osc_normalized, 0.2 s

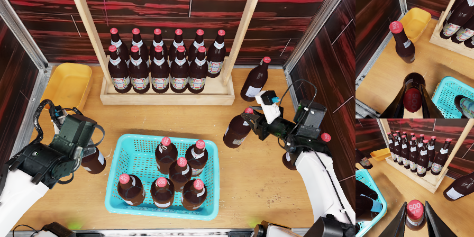R 369 -268 221, 69 59 -42, 65 -76 0, 35. L 271 264 219, 58 28 -77, 43 -91 0, 29. Camera -7 -12 867, 48 -4 -88, -1 -100 3

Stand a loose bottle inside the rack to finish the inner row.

[0.000, 0.000, 0.000, 0.000, 0.000, 0.000, 0.29, -0.001, 0.002, -0.001, 0.000, 0.000, 0.000, 1.00]
